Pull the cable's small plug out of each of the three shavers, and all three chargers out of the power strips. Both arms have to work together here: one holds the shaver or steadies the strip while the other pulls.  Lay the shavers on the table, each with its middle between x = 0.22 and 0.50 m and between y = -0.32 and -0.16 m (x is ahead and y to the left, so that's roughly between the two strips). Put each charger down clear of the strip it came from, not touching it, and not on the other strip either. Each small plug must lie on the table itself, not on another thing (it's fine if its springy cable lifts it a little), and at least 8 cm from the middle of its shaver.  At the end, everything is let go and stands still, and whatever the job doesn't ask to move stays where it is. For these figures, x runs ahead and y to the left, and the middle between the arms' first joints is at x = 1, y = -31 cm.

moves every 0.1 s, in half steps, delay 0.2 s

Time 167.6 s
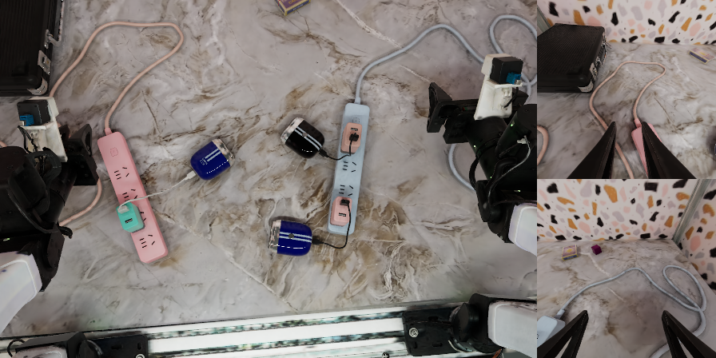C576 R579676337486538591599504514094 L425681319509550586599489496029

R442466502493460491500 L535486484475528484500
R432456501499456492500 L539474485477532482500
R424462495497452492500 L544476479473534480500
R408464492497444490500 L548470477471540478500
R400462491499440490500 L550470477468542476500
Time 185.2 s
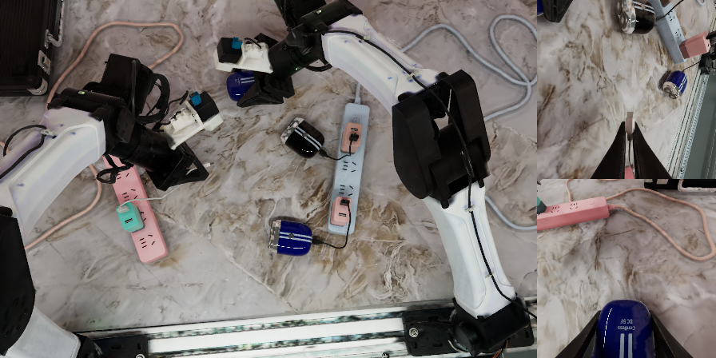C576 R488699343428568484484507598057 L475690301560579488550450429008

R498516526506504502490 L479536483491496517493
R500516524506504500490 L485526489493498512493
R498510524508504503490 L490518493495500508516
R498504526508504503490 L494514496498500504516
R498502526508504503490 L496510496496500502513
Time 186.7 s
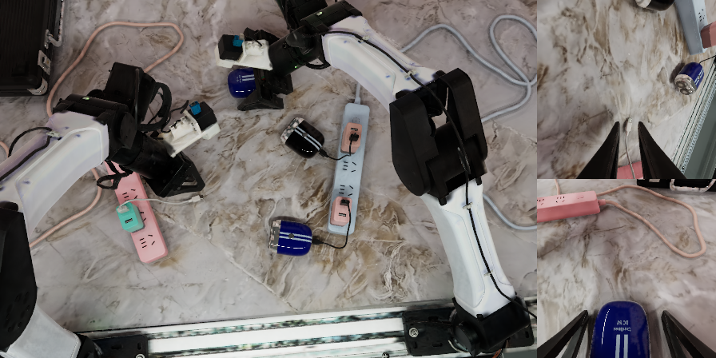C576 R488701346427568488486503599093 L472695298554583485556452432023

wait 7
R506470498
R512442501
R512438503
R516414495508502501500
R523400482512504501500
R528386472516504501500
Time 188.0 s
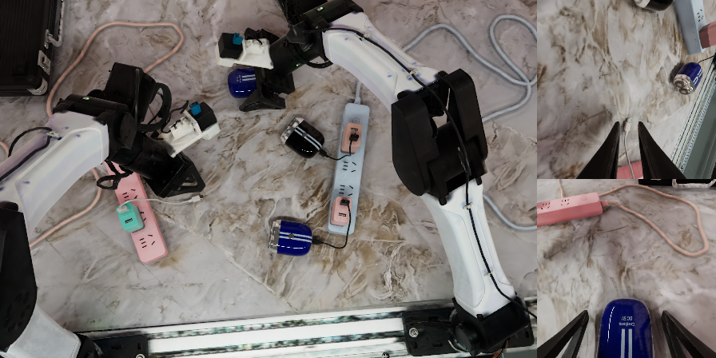C576 R489699345429569486486506599093 L472695298554583485555452432023

R525398456522508499500 L496488504506504498500
R522424441526510498500 L492478503508510497500
R521450429526512494500 L488468503513514493500
R505462458524510498500 L490468505513512493500
R498458464528512500460 L490466501515514491500
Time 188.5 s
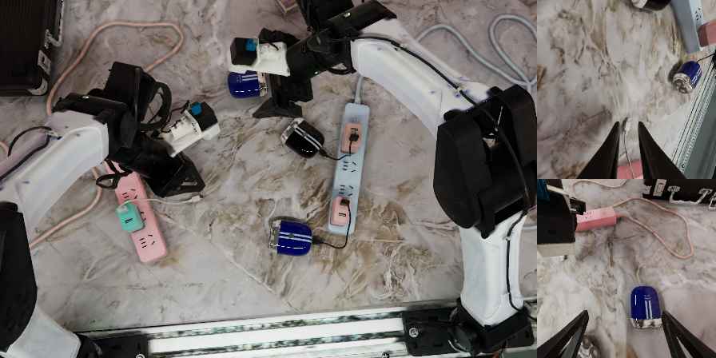C576 R497685333432573494490499600093 L472694298554582485552452430023

R503456462530514500460 L496458498519518491500
R514456441532516496460 L500450496523522488500
R505452462530512500474 L500454498521518489500
R502450466530512502484 L513464493523518488540
R507456462530516500500 L525474484523520488540
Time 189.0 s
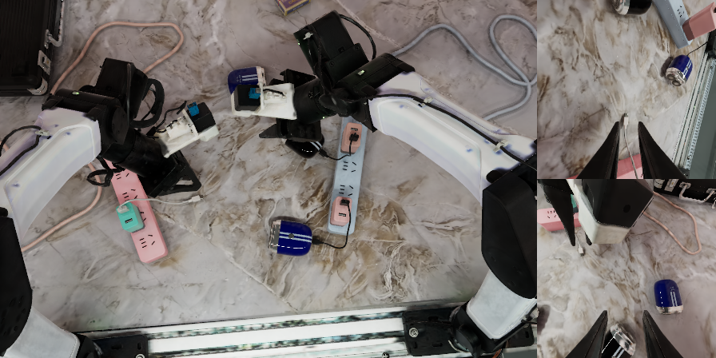C576 R499682318436576505493488599032 L472690298557581485543455422023

R516464441530518498500 L538480476525522488540
R509462459526514500500 L532486476521518489532
R511458463528514502500 L536490476521518487522
R517466463530518500500 L538492478523520488506
R530476444530520498500 L544494475525522486500
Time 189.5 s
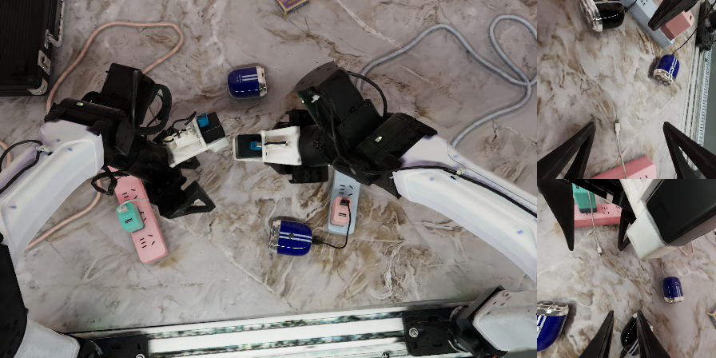C576 R501677306439577518497474597029 L477688294560579485531460414093

R519474459524516500500 L537490480521518487500
R522474467526516502500 L537490482523518486500
R530480466528520500500 L539490483525518486500
R544492447528520498500 L546490475527522484500
R531484462524516502500 L539488481523518488500
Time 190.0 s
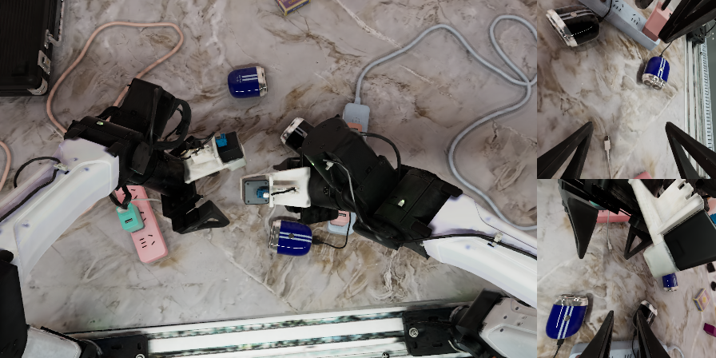C576 R507676294445577532501462592029 L484689290563576485519467408093

R534484470526520502500 L539488485523518486500
R540494467526522500500 L539490485525518486500
R552502449526522498500 L544492475525520484500
R540496465522518499500 L537488480523518486500
R544496473522524499500 L539486485523516484500
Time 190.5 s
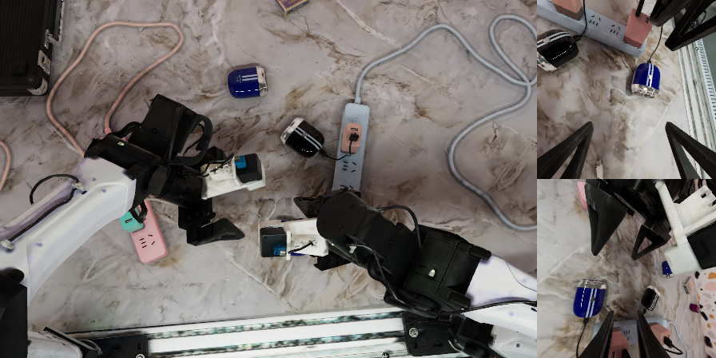C576 R514677279449574544501449586029 L492689284565574484505475403093

R548500467524524500500 L541486485525518484500
R555506456524524498500 L544488479525520484500
R552502469522524499500 L537488480523518486500
R547498483520528501500 L533486488523514486500
R545498489520526501500 L527486492521512485500
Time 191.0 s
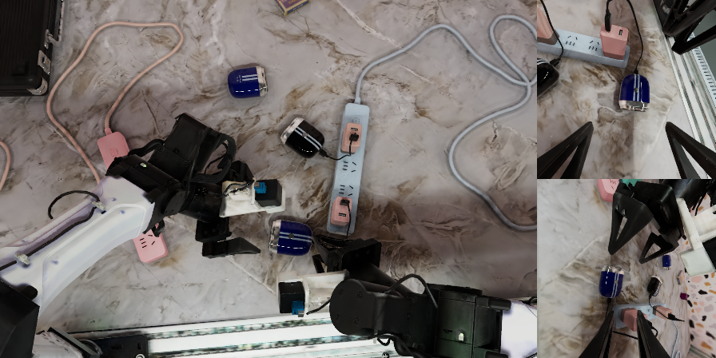C576 R521678267453569554501439579029 L499690280568572483492484402093

R541498489518522501500 L525486492519512485500
R536498494516522503500 L523486492517510487500
R532498500516520503500 L519486493517508489500
R526496502514518505500 L517488493515508491500
R522494501512516505500 L512488495513506491500
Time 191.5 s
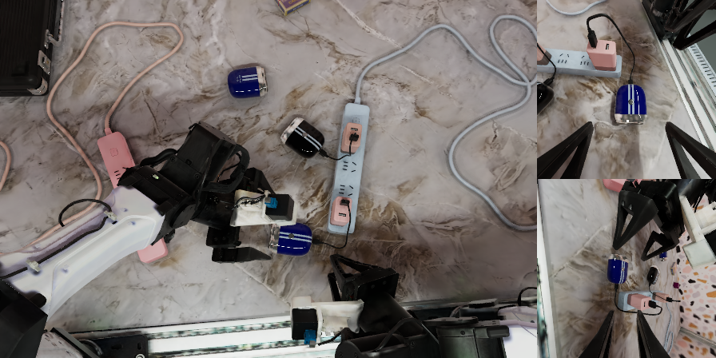C576 R526679262459566562505433574029 L504690278570570483485490402093

R520492501512514507500 L512488495513506491500
R518490499512512507500 L512490495513506491500
R514488499512512507500 L513490493513506491500
R510486505510512507500 L508490495511504493500
R503484508509510509500 L504490496511502493500
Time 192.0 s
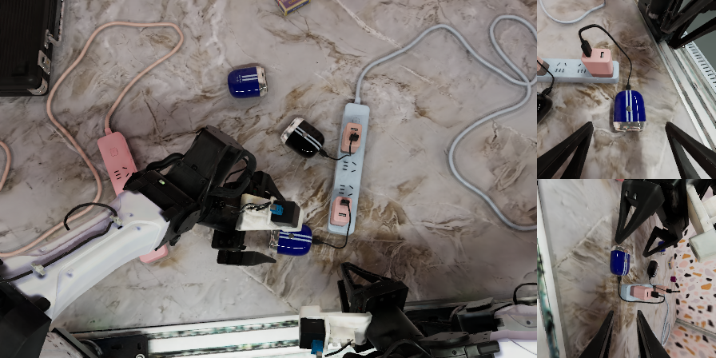C576 R530680259462565566506430571029 L506689277571569483482494402093

R497478510507508511500 L502490498508502495500
R493478508507506513500 L502490498508502495500
R493478508507504511500 L502488500508502495500
R491478507507504511500 L502488500508502495500
R494482506505504508500 L502490500508502495500
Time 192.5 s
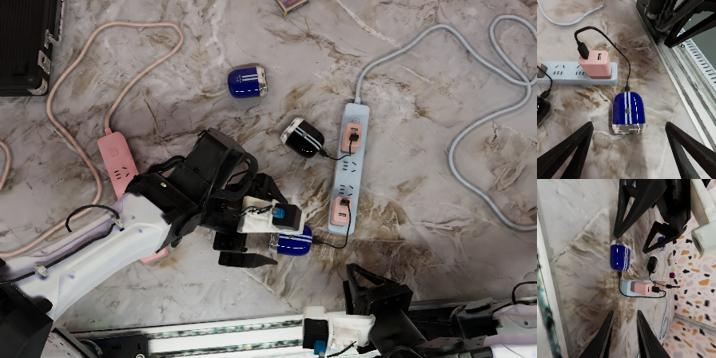C576 R531680260464564568508429570029 L506690276571568483481495402093

R494486504503502508500 L502492500506502496500
R498492502
hold
hold
hold
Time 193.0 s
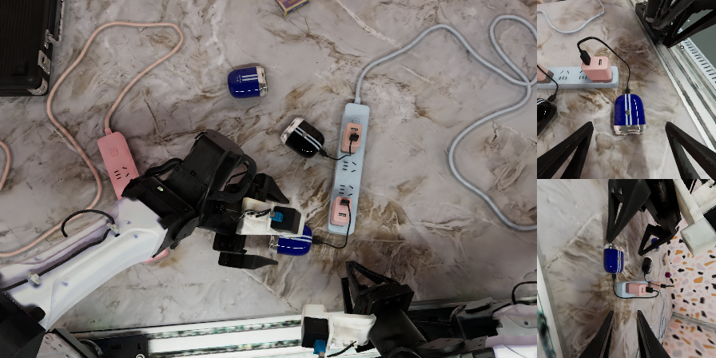C576 R530678261463560571512427568029 L506688276572567485480499402093

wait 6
R500504500
R500504500
R502504500
R502504500
R502504500
R502504500
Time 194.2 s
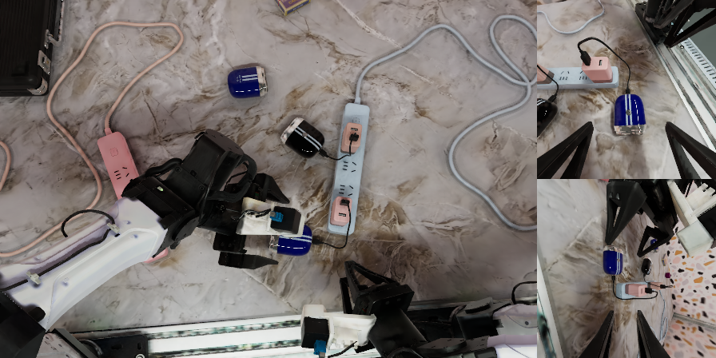C576 R530678260462560570512428568029 L506688276572567485480499402093

R502504500
R502504500 L512524501498494500500
R502504500 L526548504498490500500
L534564502498488500500
L538572509500486502500
L536562508502488502500
L537550511504490500500
L527532512504492498500
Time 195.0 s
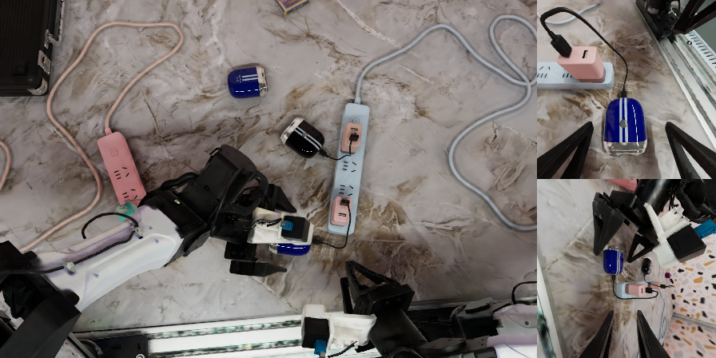C576 R530678260462560571512428568029 L511698274572568485482497402093

L515522513502492498500
L505514514502492500500
L501514512500494502500
L499516510500494502500
L499516508
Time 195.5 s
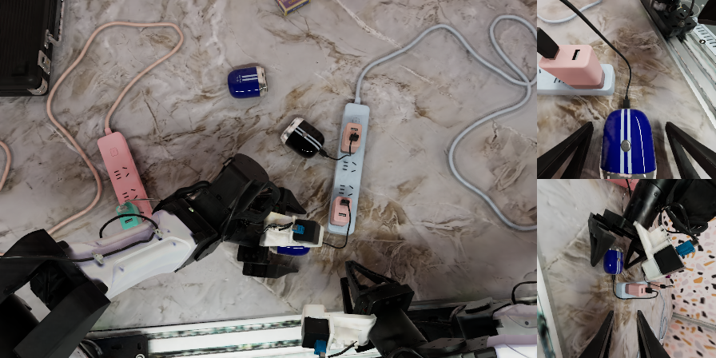C576 R530678260462560571512428568029 L515700274574566487484499401093

L500514506
L498510504
L498506502500498502460
L500502500500500502460
L500502498500500502460
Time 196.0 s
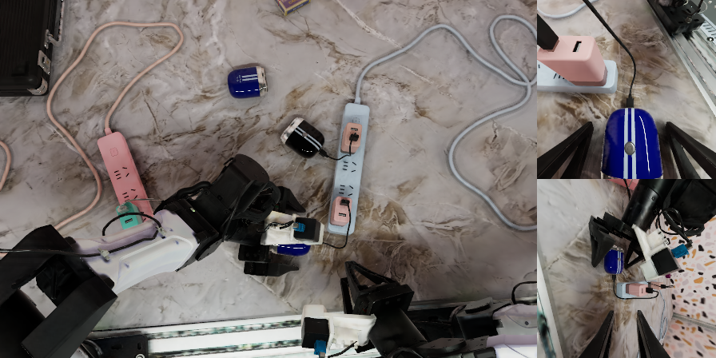C576 R530678260462560570512428568029 L515702275573567489486499401075

L500502500500500500460
L500502500500500500460
L500502500500500500460
R475502512500498500500 L492474497498504498490
R448502525500494500500 L486448495498506494490
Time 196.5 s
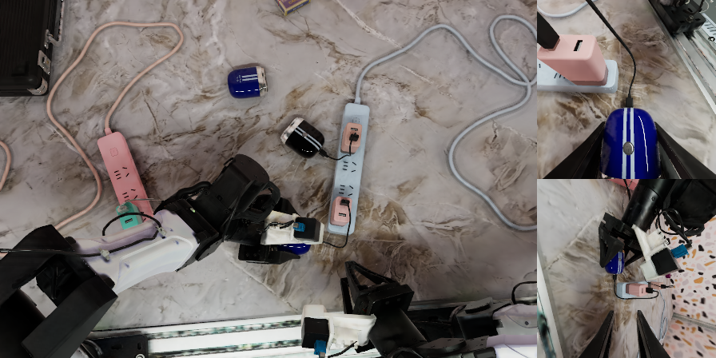C576 R530678260462560570512428568029 L515702275573567489486499401057

R427502535500492500500 L473436490495514488490
R418500531500488502500 L468426494495520480490
R418496521500484504500 L472428494498524476490
R423488515499484508500 L479434489498526474490
R439480506499488512500 L495442488500522476490
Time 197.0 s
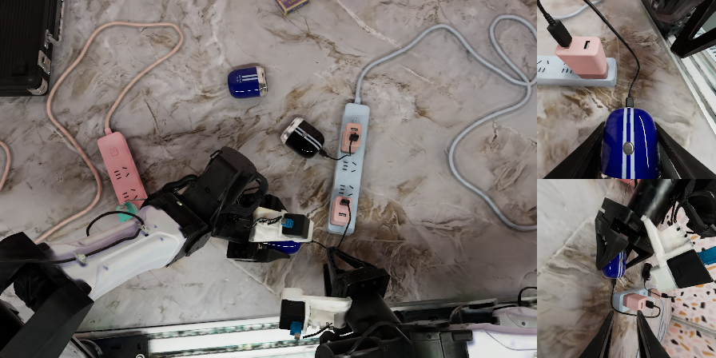C576 R522682267465562570507427568029 L509697275574566485483496401057

R454476501499492512500 L497436492502520474490
R466474498499496512500 L498434496502520474490
R472476500497498510500 L496432498504518474490
R478478501497498510500 L498432500504518474490
R480480501499500510500 L498434496504516476490
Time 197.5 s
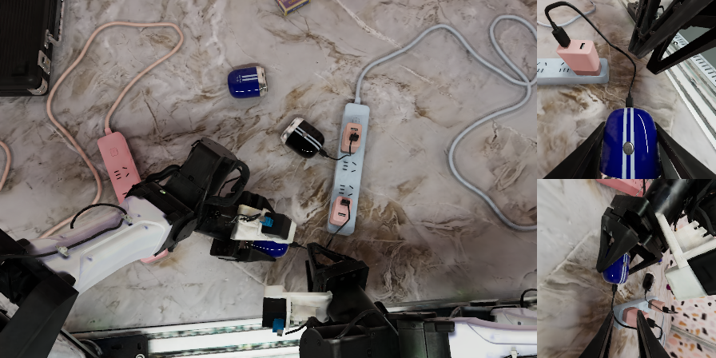C576 R517682267461562568504427569029 L505695274576561476475494403057

R484482499499500508500 L498436498502516476490
R488488499500500506500 L496438498502514476490
R494494500 L496438498502514476490
L500444498501512480490
L506448498503510482490
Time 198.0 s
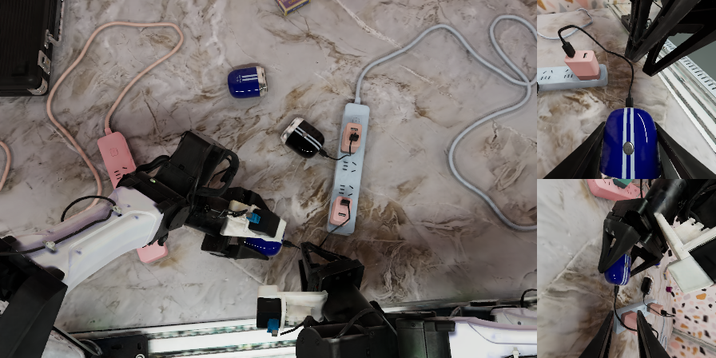C576 R514679267458561567507428569029 L502692274578556472470495405057

L508452499503508482490
L508454499503506484490
L508456501501506484490
L508456501501504484490
L508460503503504486490
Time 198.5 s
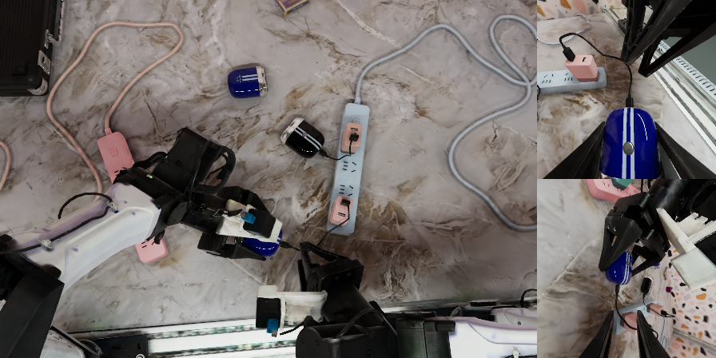C576 R514679267458561567507428569029 L502690273578555470467495406057

L506470500503502490490
L504484500
hold
hold
hold
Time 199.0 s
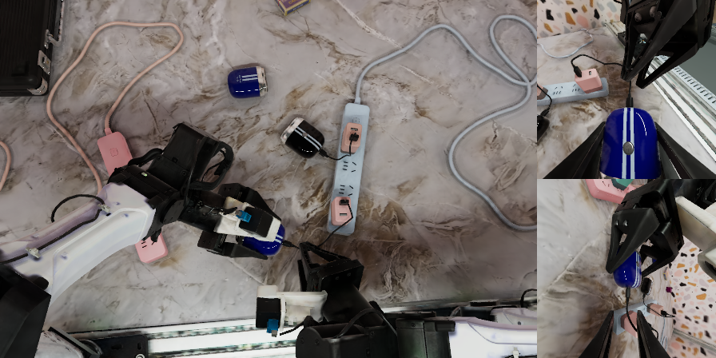C576 R514679267458561567507428569029 L503685273581551469465498406057

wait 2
R493504508
R487508515
R481510519
R479508517
R479506511
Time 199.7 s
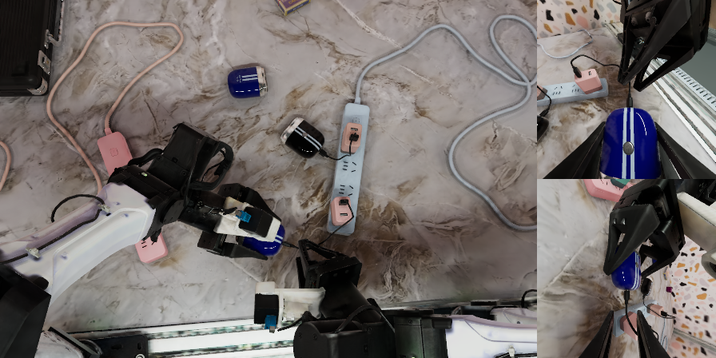C576 R513680270459561568507428569029 L503685273581550469465498406057

R481504511
R483504511
R485506511
R487506509
R492506505
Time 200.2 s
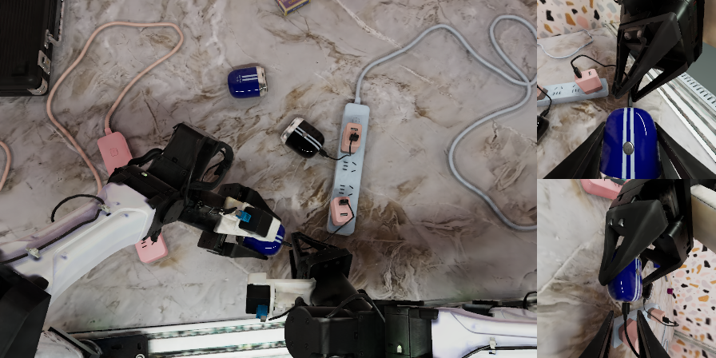C576 R511682272459561568507428569029 L503685273581550469465499406057

R494504502
R498504500
R500504500
R500504500
R500504500
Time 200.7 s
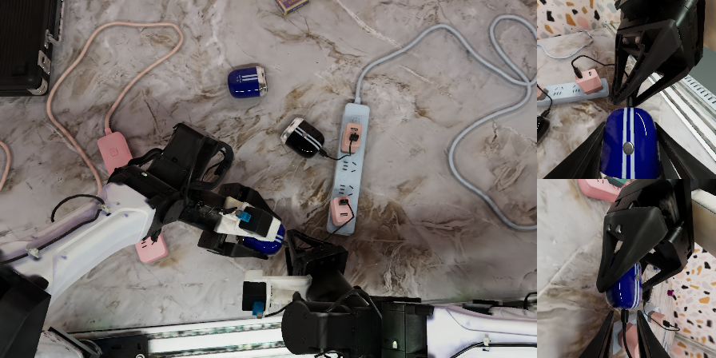C576 R510682273458561567507428569029 L503685273581550469465499406057

R500504500500500500471
R502504500500500500471
R502504500500500500490
R502504500500500498494
R504504500500500498494
R504504500500500498494
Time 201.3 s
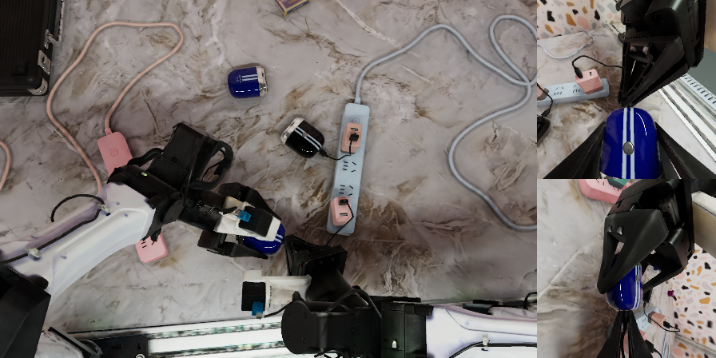C576 R509682273458561567507428569007 L503685273581550469465499406057

R504504500
R504504500
hold
R504502500
R504502500
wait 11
R510500497 L494502502
R520498493 L488504503
R529496490 L484504505
R535496488 L477508508
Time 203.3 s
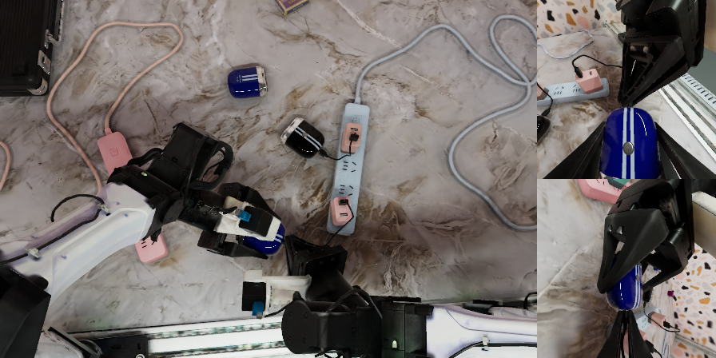C576 R510682273457561567508428569007 L503685274581550469465499406057

R541500489 L469516510
R547504487501504492494 L461524513497496508490
R549518487497496488494 L445534540497490514490
R531514490495488492494 L448530553499494514490
R506500494496488502494 L463522538501498512490
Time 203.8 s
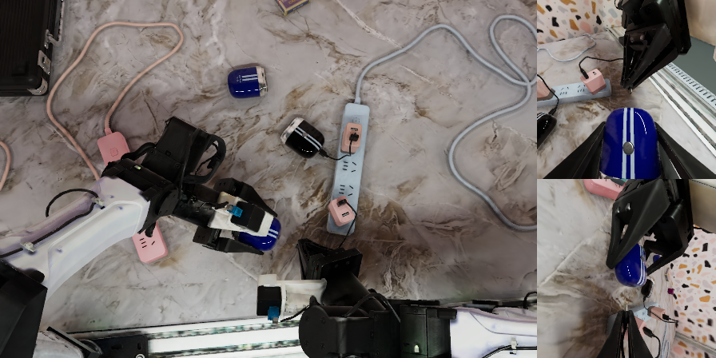C576 R517683271459563566504429570007 L499685277582549470466499406057

R495498492492482503494 L461522539501498512490
R493500489490476503494 L455526539499498514490
R495504488488472503494 L444532556499494516490
R489498487490476505494 L455528541499496514490
R487500483490474503494 L454526535497498514490
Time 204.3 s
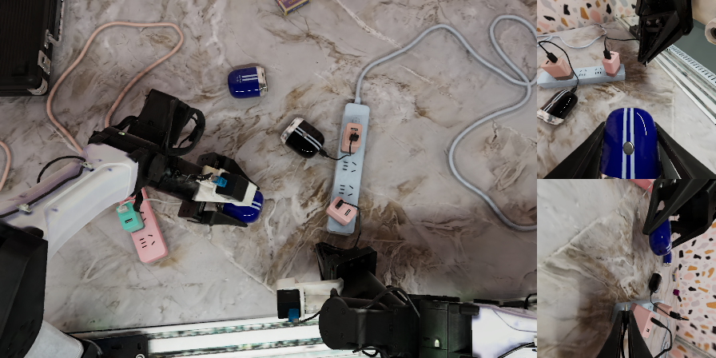C576 R522687270457569558493433574007 L493687290581553476471501404057

R487502483490470501494 L453528537497498516490
R493506483488468501494 L446532554497494516490
R489500485490472503494 L453528539495496514490
R487500483490470503494 L454528535495496516490
R487500481490468503494 L453528537493498516490
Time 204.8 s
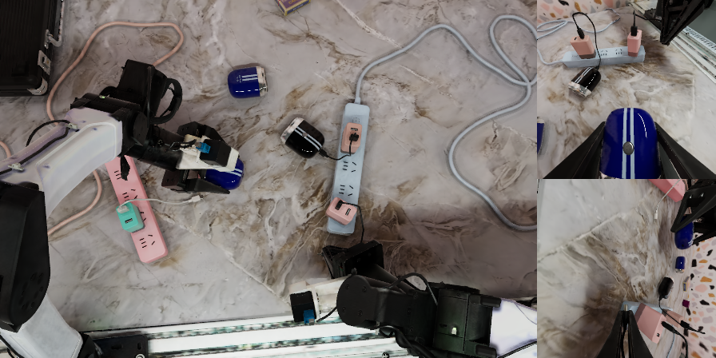C576 R525690269454576547481440578007 L485690303579558483477503403057

R491504483488468501494 L449530549493496516490
R489498483492472503494 L454528535493496514490
R487500483490470503494 L458530521491496513490
R489500481490468505494 L465528512491498513490
R489500485490470505494 L469528516491498511490
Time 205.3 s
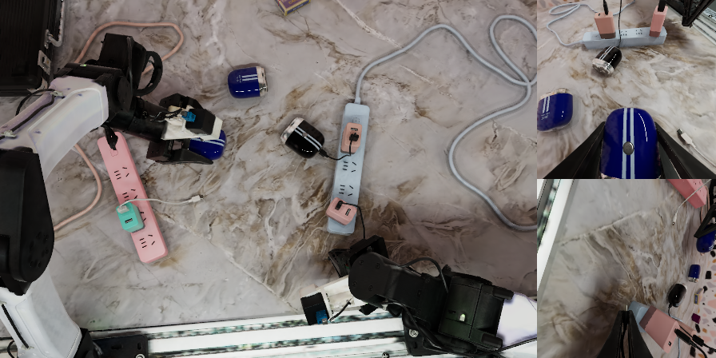C576 R528693267453581535468447579007 L478692315577563487481503402057

R487498483492472505494 L469528514491498511490
R483492485496476506494 L474524504491498509490
R483492487496478506494 L480528493491500507490
R485492489495482508494 L485532487490502505490
R484492493495484508494 L487536485490502505490
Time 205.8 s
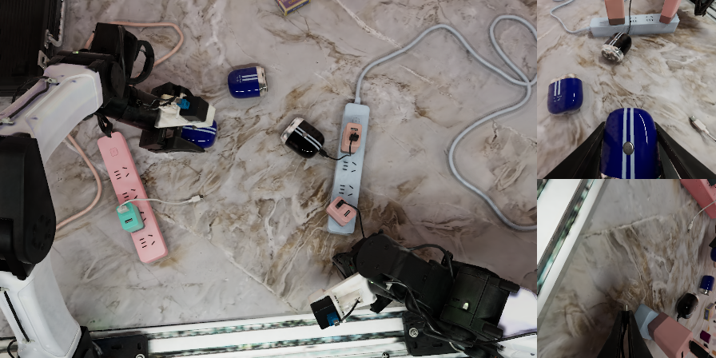C576 R529696265452584524457453577007 L475695320574566489483503402057

R484492493497484508494 L487536487492502505490
R484494493498484506494 L489534489494500504490
R484494493498484506494 L489532489494500504490
R484492493498488506494 L489530487494500504490
R482488495497490508494 L489528483492500503490
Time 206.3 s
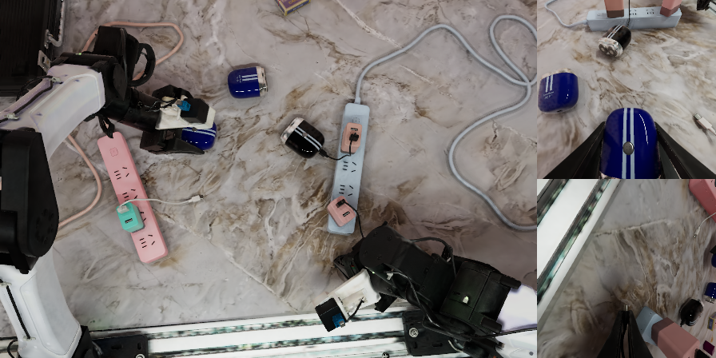C576 R530697265451585519452456576007 L474698320574566489482503402057

R480486497499494510494 L489526481490500503490
R480486497499494510494 L487524479490500503490
R480486499499496510517 L487524479490500505538
R482486499501496508517 L489524479490500505538
R484486501501498508513 L489522479490502503531
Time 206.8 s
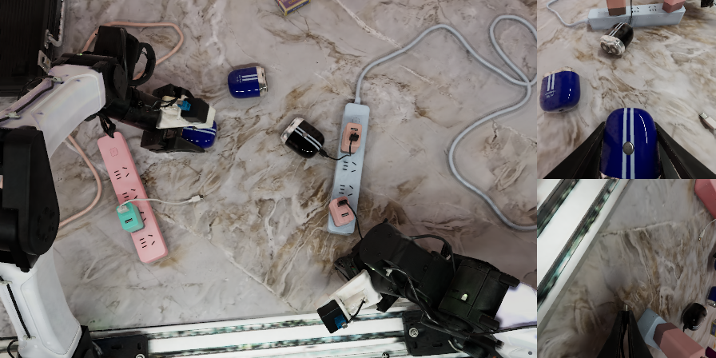C576 R530697264451586516450457575010 L474698321574566489483504402062

R486488503502498506500 L491520481492502503500
R490490505 L493512485494502504500
R492490505 L497504492
R494492504
R496494504
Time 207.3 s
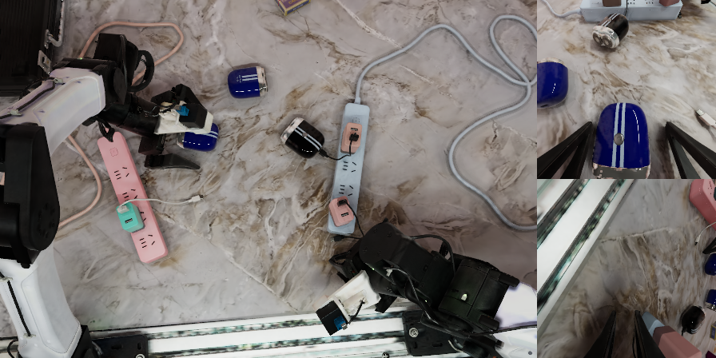C576 R529696264449584515450456575023 L473701318573567486482499402093

R498496504
L502498502
L502498502
L502498502
L502498502
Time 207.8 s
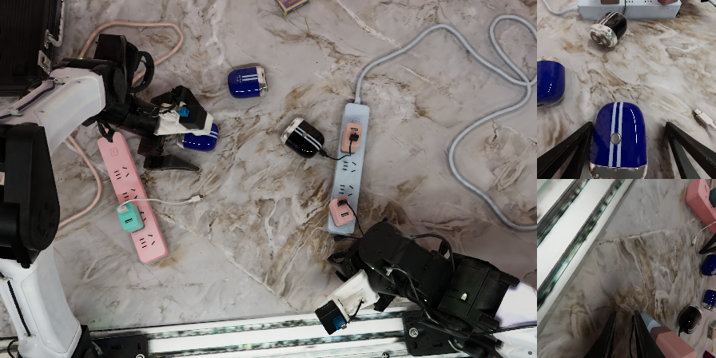C576 R528696264448584516450455574023 L473701318573567486482499402093

L502498502
L502498502
L502498502
L502498502
L502498502
hold
L502498502
L502498502
L502498504
hold
L500498504
hold
R512470497504508500500 L496472506
R524438496508516501500 L489446509
R516406527514526501505 L497414510500502500500
R508400559514534495505 L503392508500506500500
R503426572511536489500 L530412500498510500500
R505450573507536486500 L555440492498516500500
R506460567507532488500 L572472479496520500500
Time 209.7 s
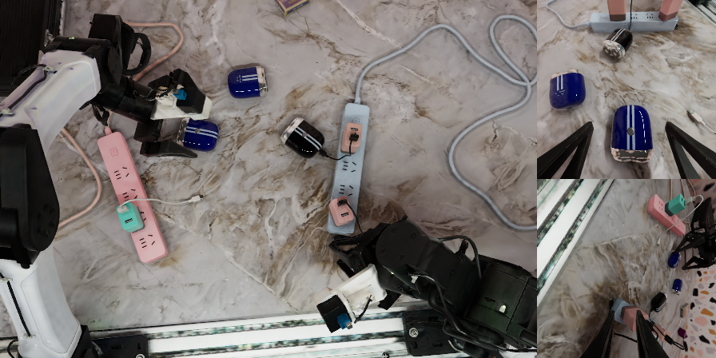C576 R526676271445578529461445574027 L473690324573567486481501402093

R507470549507524492500 L560490478494516502500
R506464555510524497500 L555504484492512501500
R510464563510526497500 L557514488490512501500
R509456577512528495500 L567514494492514501500
R506464561510524497500 L553510494492510501500
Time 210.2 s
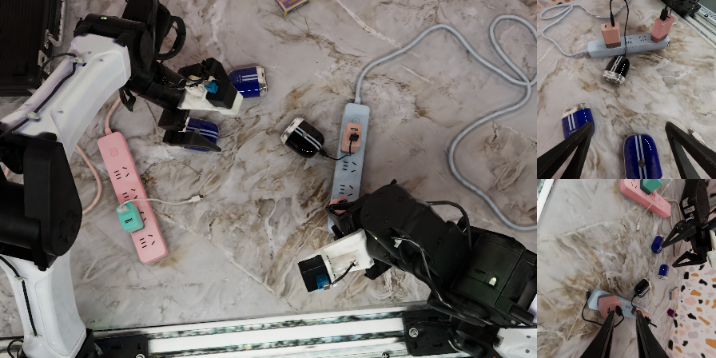C576 R525668282453579539470444577027 L487686322571567479469502405093

R516472561510522497500 L557508488492512501500
R527482568510524497500 L559506488490512501500
R533480580512526497500 L565508494492512501500
R523480568512518497500 L551510491492510501500
R516480559514514499500 L545510485490510503500
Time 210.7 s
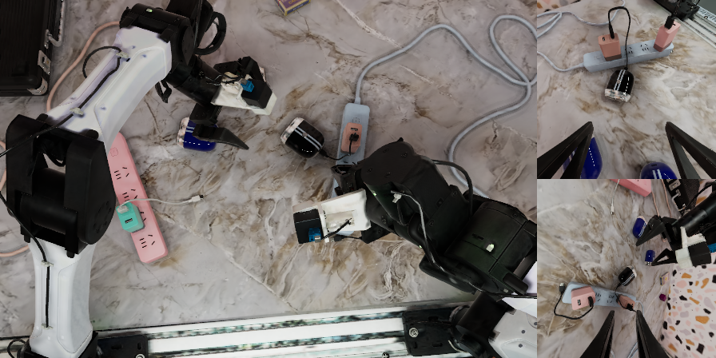C576 R527663295461578549482441579027 L500687323568568472459503409093

R514482553512512499500 L535508486490508503500
R515484549512512499500 L533508490492506501500
R513484545512510499500 L525510488490504501500
R511486539512508499500 L519508489490504503500
R510486535510508499500 L519508489492504501500
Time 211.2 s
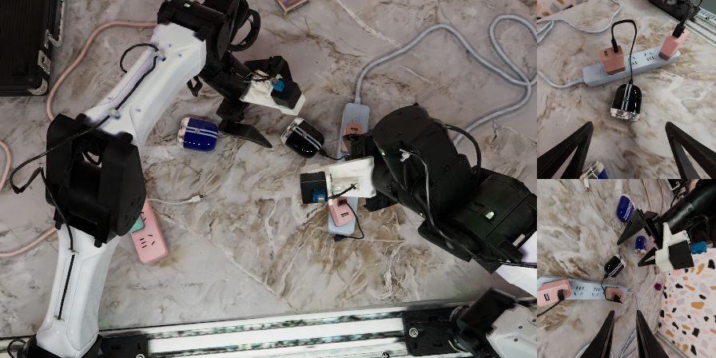C576 R530661304465576554487439578027 L509687323566568467453503412093

R508488531510508499500 L517506489492504501500
R506488528510508499500 L515508487492504501500
R508488529510508501500 L515508491492504501500
R510488529508508501500 L515510489492504501500
R508488525508506501500 L509508489492502501500
